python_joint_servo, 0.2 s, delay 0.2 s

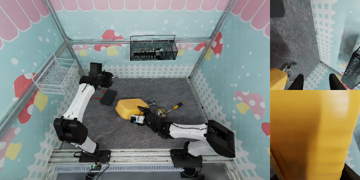R joints 62 80 34 24 23 -50, 248 14 166, 75 56 -35, 55 -24 80, 68. L joints -8 91 94 -44 15 -87, 438 200 303, 68 -35 -64, 64 -14 75, 42. Camera -124 44 880, 62 -1 -78, -1 -100 0
right.servo_j([1.089, 1.390, 0.587, 0.417, 0.405, -0.867])
right.gripper.move(0.068)
left.servo_j([-0.141, 1.596, 1.639, -0.765, 0.258, -1.511])
left.gripper.move(0.042)

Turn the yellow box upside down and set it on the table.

right.servo_j([1.239, 1.784, 0.480, 0.945, 0.700, -1.299])
right.gripper.move(0.062)
left.gripper.move(0.043)
